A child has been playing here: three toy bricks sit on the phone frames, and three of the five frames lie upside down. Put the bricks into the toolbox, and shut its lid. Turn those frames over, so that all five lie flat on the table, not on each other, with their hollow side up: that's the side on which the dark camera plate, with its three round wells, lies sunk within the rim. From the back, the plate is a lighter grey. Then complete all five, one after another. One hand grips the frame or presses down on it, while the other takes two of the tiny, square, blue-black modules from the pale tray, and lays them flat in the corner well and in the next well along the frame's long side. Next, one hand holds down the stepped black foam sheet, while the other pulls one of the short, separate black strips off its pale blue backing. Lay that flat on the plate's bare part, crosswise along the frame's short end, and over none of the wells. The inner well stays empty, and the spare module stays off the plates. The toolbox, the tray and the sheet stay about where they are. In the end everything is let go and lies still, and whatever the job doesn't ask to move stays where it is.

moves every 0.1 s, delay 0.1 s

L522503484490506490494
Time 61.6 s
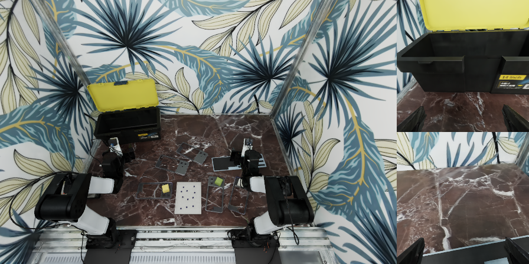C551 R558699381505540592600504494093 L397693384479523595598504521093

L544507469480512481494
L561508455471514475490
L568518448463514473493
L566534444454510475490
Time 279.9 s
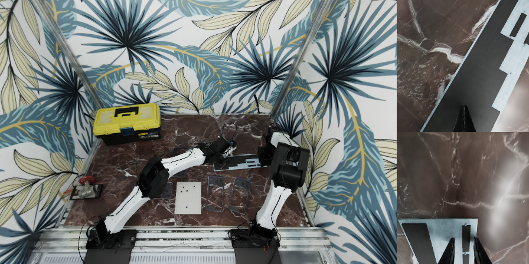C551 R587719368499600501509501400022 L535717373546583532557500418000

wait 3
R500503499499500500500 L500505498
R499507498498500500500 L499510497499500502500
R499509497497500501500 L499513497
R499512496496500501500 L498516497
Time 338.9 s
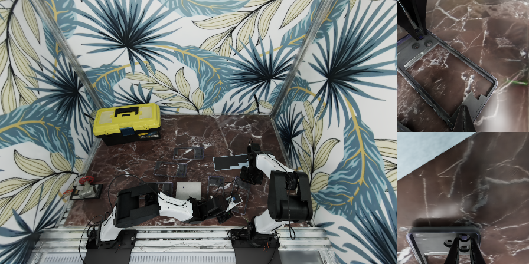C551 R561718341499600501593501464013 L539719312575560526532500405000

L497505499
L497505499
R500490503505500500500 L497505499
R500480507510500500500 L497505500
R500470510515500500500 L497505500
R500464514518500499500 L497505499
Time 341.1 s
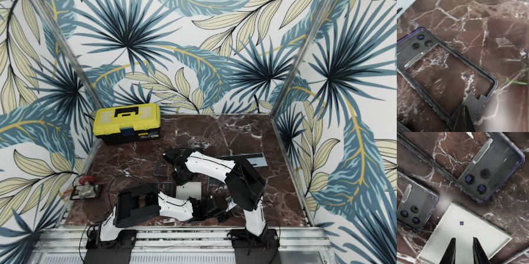C551 R479709340489599507584506554020 L539719312575560526532500405000

R501521493495495492500 L497505500
R500511495497496495500 L497505499
R497501497499496498500 L497505499
R495498499500497500500 L497505499
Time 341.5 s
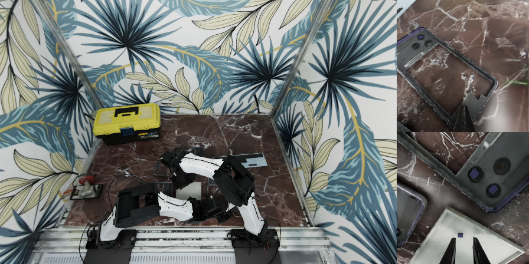C551 R480717338497600500583502556020 L539719312575560526532500405000

R495500498500497499500 L497505500
R496502497499497499500 L497505500
R497504497499497498500 L497505499
R497503497499497498500 L497505499
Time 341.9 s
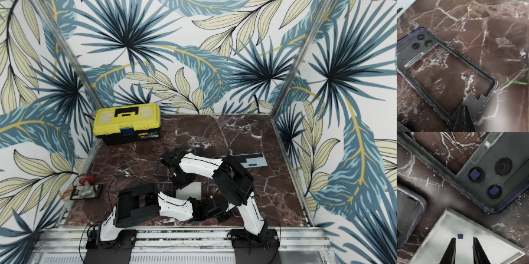C551 R480718338498600500583502556020 L539719312575560526532500405000

R496501498499497499500 L497505499
R496499498500497500500 L497505499
R496497498500497500500 L497505499
R496497499500497500500 L497505500
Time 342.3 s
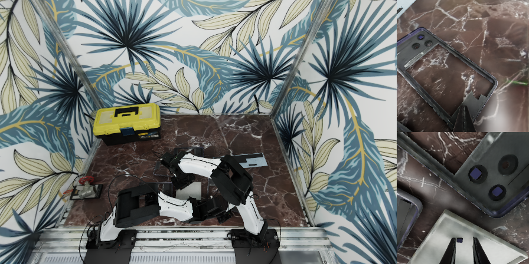C551 R480719338499600499583502556020 L539719312575560526532500405000

R496497499500497500500 L497505500
R496497498 L497505499
R497499498 L497505499
R499500497 L497505499
L497505500
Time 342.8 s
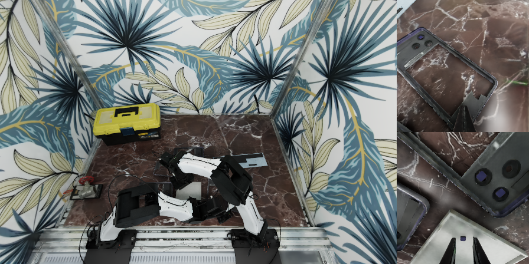C551 R479718338499600499582502558020 L539719312575560526532500405000

L497505499
L497505499
L497505499
R501505500500500499500 L497505500
R502509499499500498500 L497505500
R503512499498500497500 L497505500
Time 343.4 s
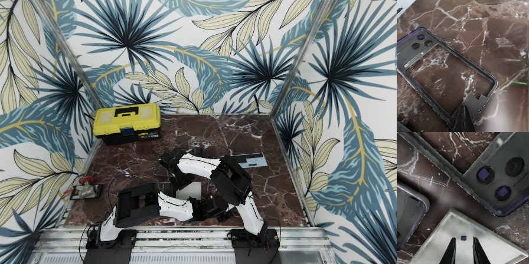C551 R479719338500600498581501558020 L539719312575560526532500405000

R503512498498500497500 L497505499
R503511499 L497505499
R503511499 L497505499
R503511499 L497505500
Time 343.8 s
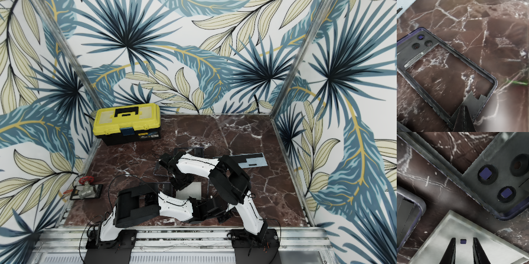C551 R480720337501600497581501558020 L539719312575560526532500405000

R503511499 L497505500
R503511498499500498487 L497505499
R503511499499500498487 L497505499
R504511499499500498494 L497505499
R505511499 L497505500
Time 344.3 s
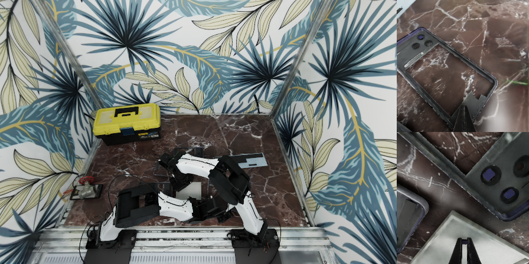C551 R479720337500600497581502559006 L539719312575560526532500405000

R505511499 L497505499
R505511499 L497505499
R502497501502501501500 L497505499
R499483503504501504500 L497505500
R497470505506501508500 L497505499
R494456507509501511500 L497505499
R499447508511503513500 L497505499
R504444510512506515500 L497505500
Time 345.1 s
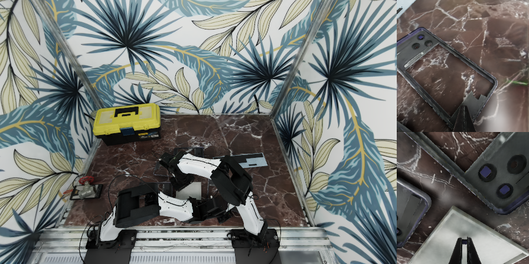C551 R479716337497600499581503559006 L539719312575560526532500405000

R535460509510515511500 L497505499
R561476509507524507500 L497505499
R581487511506532505500 L497505499
R583489514507535505500 L497505500
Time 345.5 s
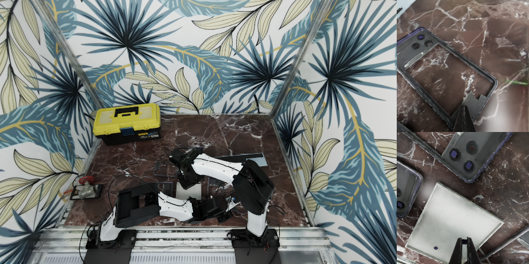C551 R491708336491599505587505549006 L539719312575560526532500405000

R580488514508535505500 L497505500
R578489514509534505500 L497505500
R579491513509534504500 L497505499
R581493511508534503500 L497505499
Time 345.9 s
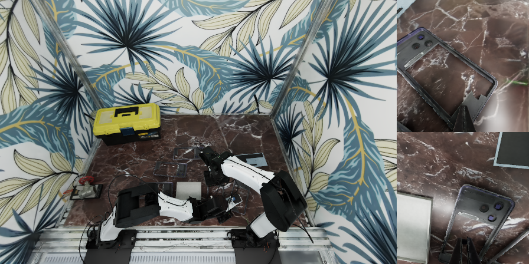C551 R520708338493599510599505515006 L539719312575560526532500405000

R582494510508533503500 L497505499
R582494510508532502500 L497505499
R570500506505526501500 L497505499
R556505503502519501500 L497505500
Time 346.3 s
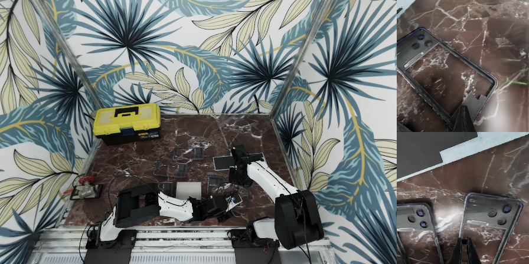C551 R548709339498599514597506475006 L539719312575560526532500405000

R531514498496509501500 L497505500
R513520495492503501500 L497505500
R502516496493500501500 L497505499
R500508498497500501500 L497505499
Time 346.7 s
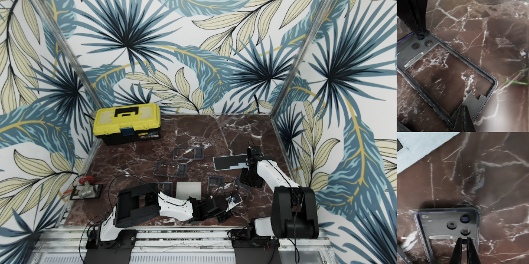C551 R560715337500600506593502463006 L539719312575560526532500405000

R500501501501500501500 L497505499
R500500501501500501500 L497505499
R500501500 L497505499
R500501500500501501500 L497505499
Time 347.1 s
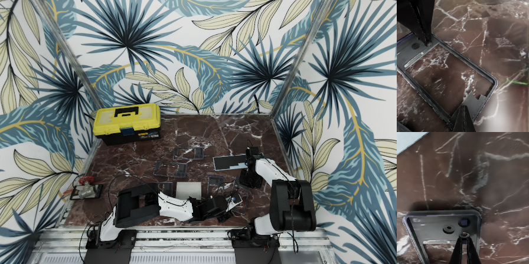C551 R560717336500600502593501463006 L539719312575560526532500405000

R500501500500501501500 L497505500
R500502499 L497505500
L497505500
R500498502 L497505499
